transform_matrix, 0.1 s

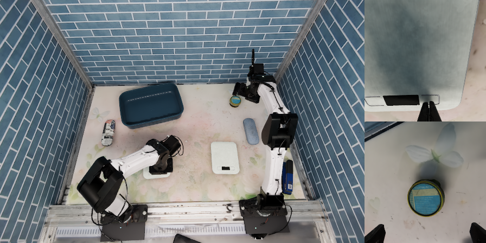R 557 -302 105, 40 12 -91, -29 -93 -25, 91. L 179 138 36, -1 2 -100, 0 -100 -2, 0. Camera -112 43 980, 51 -1 -86, -4 -100 -1
right matrix: 0.871 -0.288 0.398 0.557 -0.360 -0.925 0.118 -0.302 0.334 -0.246 -0.910 0.105; gripper: 0.091
left matrix: 1.000 0.002 -0.012 0.179 0.002 -1.000 0.015 0.138 -0.012 -0.015 -1.000 0.036; gripper: 0.000

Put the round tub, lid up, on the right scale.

right matrix: 0.867 -0.293 0.403 0.564 -0.374 -0.917 0.138 -0.299 0.329 -0.270 -0.905 0.093; gripper: 0.092
left matrix: 1.000 0.002 -0.004 0.181 0.002 -1.000 0.008 0.137 -0.004 -0.008 -1.000 0.059
